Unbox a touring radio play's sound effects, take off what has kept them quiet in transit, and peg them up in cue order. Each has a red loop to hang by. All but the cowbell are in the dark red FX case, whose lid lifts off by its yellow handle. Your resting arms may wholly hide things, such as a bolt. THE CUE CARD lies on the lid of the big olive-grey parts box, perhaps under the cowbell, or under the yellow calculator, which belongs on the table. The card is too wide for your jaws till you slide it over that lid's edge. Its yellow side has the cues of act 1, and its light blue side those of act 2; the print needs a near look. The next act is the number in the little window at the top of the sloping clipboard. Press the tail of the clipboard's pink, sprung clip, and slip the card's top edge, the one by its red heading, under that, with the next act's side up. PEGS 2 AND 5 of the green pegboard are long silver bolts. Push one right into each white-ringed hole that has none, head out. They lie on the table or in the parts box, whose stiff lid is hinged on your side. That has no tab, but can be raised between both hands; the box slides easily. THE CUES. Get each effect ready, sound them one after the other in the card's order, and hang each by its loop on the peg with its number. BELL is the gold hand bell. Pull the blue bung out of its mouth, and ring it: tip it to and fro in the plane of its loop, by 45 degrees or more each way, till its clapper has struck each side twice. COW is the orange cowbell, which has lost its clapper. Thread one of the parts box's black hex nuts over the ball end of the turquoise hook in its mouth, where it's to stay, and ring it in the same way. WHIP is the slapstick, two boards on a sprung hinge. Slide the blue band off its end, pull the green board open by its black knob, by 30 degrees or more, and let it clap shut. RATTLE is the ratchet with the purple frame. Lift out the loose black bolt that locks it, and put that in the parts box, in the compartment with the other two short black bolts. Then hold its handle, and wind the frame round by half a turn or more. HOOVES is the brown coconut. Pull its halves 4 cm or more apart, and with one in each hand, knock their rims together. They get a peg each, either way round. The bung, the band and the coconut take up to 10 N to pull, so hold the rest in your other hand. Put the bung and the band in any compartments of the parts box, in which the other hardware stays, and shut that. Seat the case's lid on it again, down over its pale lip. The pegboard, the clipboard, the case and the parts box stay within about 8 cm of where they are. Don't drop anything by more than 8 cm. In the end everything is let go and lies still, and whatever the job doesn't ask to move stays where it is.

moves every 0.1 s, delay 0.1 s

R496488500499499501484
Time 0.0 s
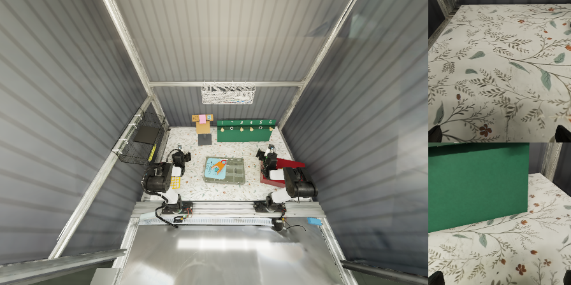C551 R598702390524523594597498476094 L430709389482546587598510515094

R492476500499499502484
R478474502497497507491
R465477506495496512500
R463491505491496512500
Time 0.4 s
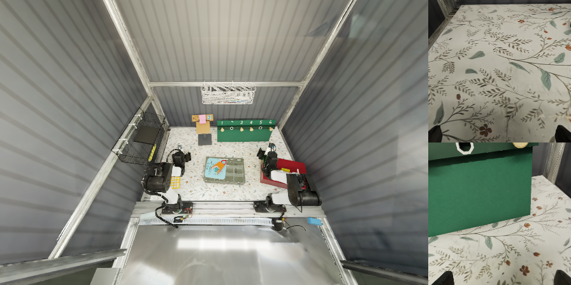C551 R594696390521524595598501479079 L430709389482546587598510515094

R463502501487497513500
R463502499487498514500
R463498499488499514500
R461493499489500515500
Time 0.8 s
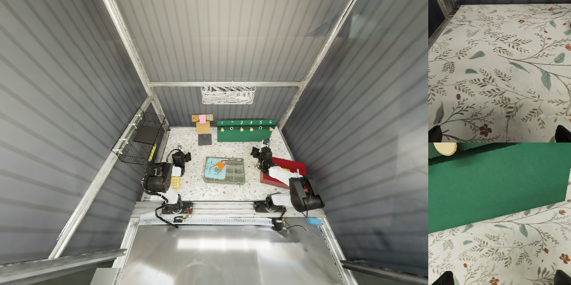C551 R579696390510537592598511485079 L430709389482546587598510515094

R461493499488500515500
R463494499488501514500
R463497498486501513500
R461500496483501513500
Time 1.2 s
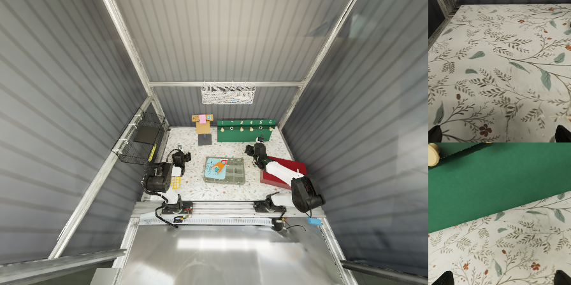C551 R565693390501547588596523487079 L430709389482546587598510515094

R464501495484501511500
R462499493483502512500
R460500491481502512500
R464500491483501510500
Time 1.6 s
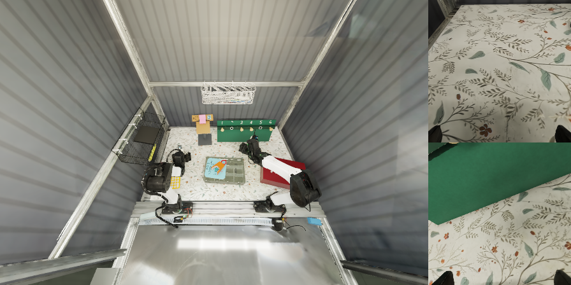C551 R552693389494559580593532483079 L430709389482546587598510515094

R463500488481502510500
R463501485479502510500
R468500486482502508500
R467499482480503508500
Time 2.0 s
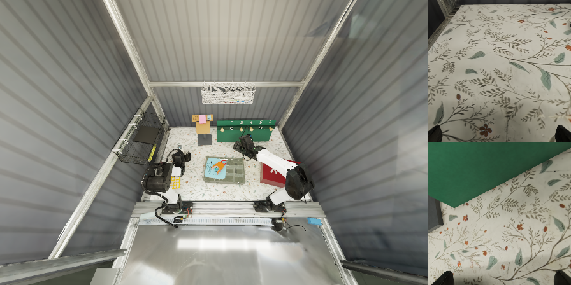C551 R539691387487571570590538477079 L430709389482546587598510515094

R466500478477504507500
R472500482481503505500
R472500477479504504500
R474502471475506503500
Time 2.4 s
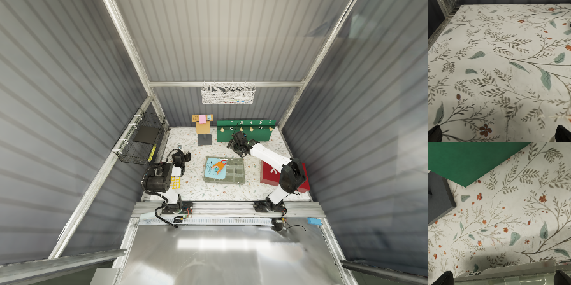C551 R528690383483580557586541469079 L430709389482546587598510515094

R468499467472507502500
R468499462470508501500
R474501455469509497500
R481502453470510495500
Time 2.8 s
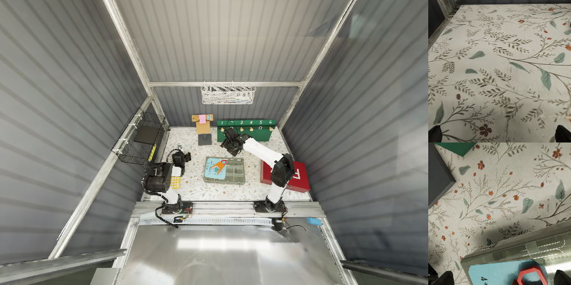C551 R515687377481590539582536456079 L430709389482546587598510515094

R491503460476508494500
R497503462478508492500
R500502465480507491500
R498501468482507492500
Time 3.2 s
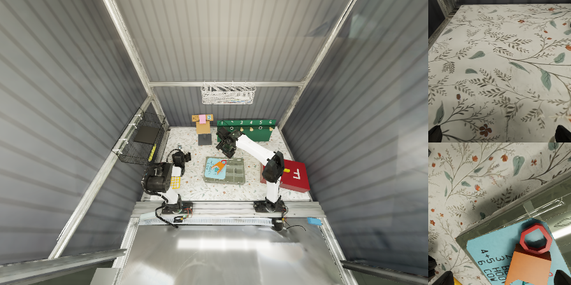C551 R509686368485597521579525444079 L430709389482546587598510515094

R499502469484505492500
R503502474487504493500
R504501478489504493500
R504501480490503493500
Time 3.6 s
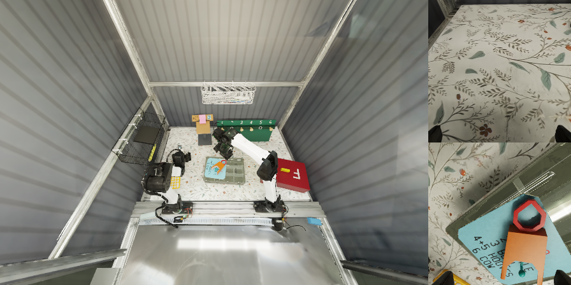C551 R506686363489599512577516438079 L430709389482546587598510515094

R502500481491503493500
R502501480491502493500
R502501480491502492500
R503501481491502493500
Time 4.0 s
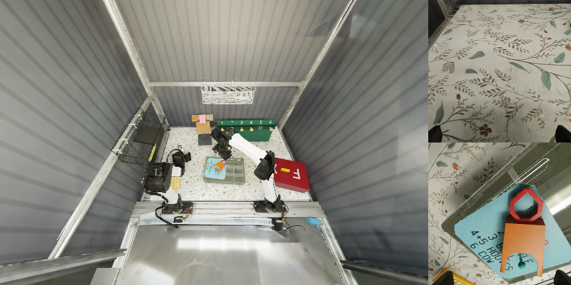C551 R504685361491599507575511435079 L430709389482546587598510515094

R505502484493501493500
R508502485494501494500
R508501488495500495500
R507501489495500495500
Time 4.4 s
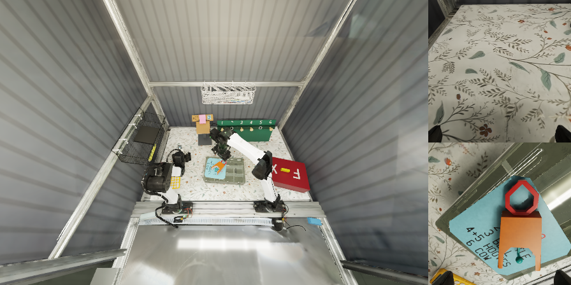C551 R503685359493600504574508434079 L430709389482546587598510515094

R507501489495500495500
R507501490496500495500
R506502491496500496500
R504502493497500497500
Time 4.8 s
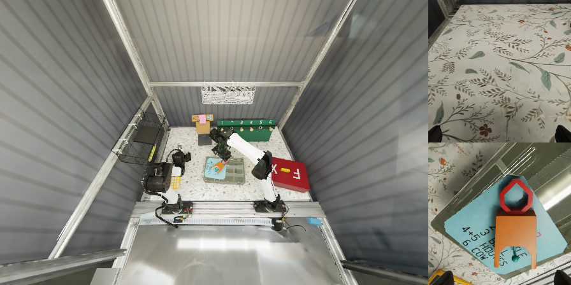C551 R504685358495600502574505433079 L430709389482546587598510515094

R503501496
hold
hold
hold
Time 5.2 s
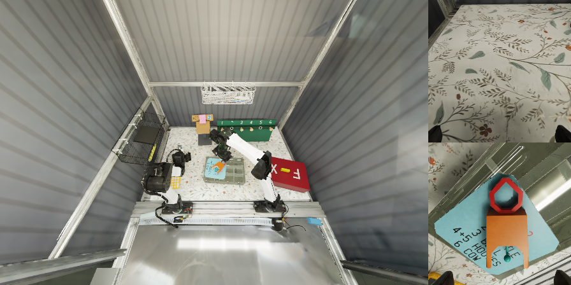C551 R505686356498600500574502433079 L430709389482546587598510515094

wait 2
R498513498499499500500
R497526495497499500500
R496537493496499500500
R495534495
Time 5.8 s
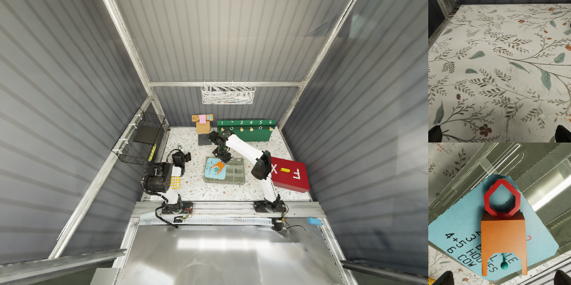C551 R506691355500600496575498434079 L430709389482546587598510515094

R493522499501499504500
R493514501503499505500
R493509502503499505500
R495507501503500504500
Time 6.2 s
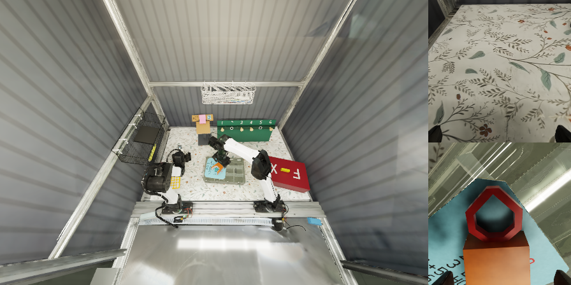C551 R505702353501600493575495434079 L430709389482546587598510515094

R496503501503500504500
R498502500503500503500
R499502500503500503500
R499502500502500503500
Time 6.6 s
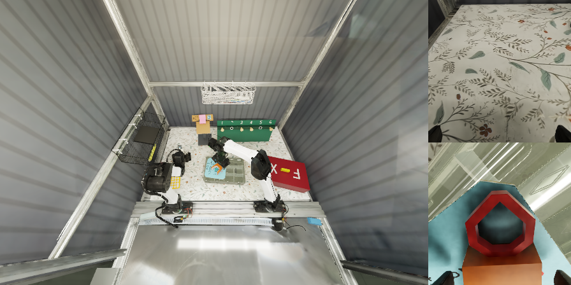C551 R504705353500600494575496434079 L430709389482546587598510515094

R499502500502500503500
R499501500502500503500
R500499499502500502500
R500497499502500502500
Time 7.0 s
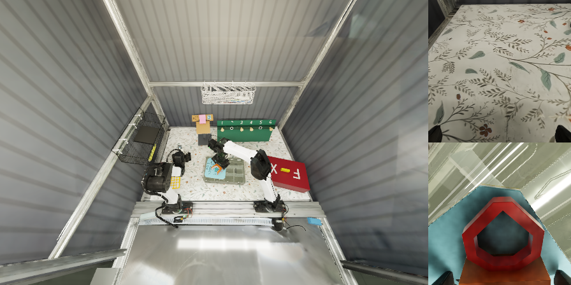C551 R504707353500600494575496434079 L430709389482546587598510515094

R500497499
R500497499
R501497499
R501497499
R501497499502500501460
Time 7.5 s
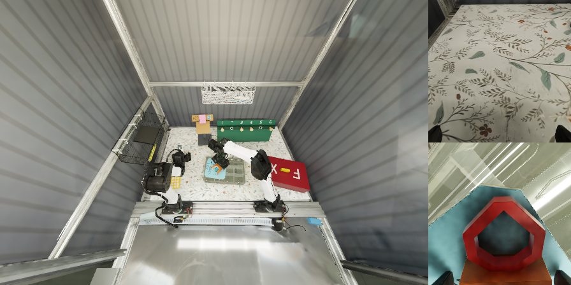C551 R504708353499600494575497434079 L430709389482546587598510515094

R501496499501500501460
R501496500501500500460
R501496501501500500460
R501496501501500500460
